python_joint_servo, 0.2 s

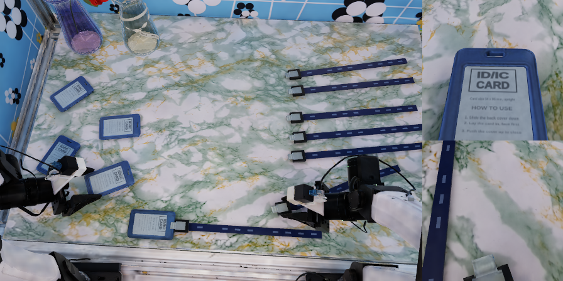R joints -2 82 21 -25 -57 -82, 178 -172 41, 9 84 -54, 99 -13 -3, 35. L joints 33 97 40 -52 55 108, 227 288 57, 29 -78 -55, -92 -39 7, 68. Camera 3 -5 852, 39 1 -92, 1 -100 -1
right.servo_j([-0.038, 1.424, 0.373, -0.430, -0.998, -1.435])
right.gripper.move(0.035)
left.servo_j([0.579, 1.687, 0.703, -0.905, 0.956, 1.877])
left.gripper.move(0.068)

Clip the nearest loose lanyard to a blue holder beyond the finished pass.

right.servo_j([0.211, 1.315, 0.281, -0.050, -0.937, -0.995])
right.gripper.move(0.014)
left.servo_j([0.497, 1.687, 0.737, -0.922, 1.057, 1.911])
left.gripper.move(0.053)
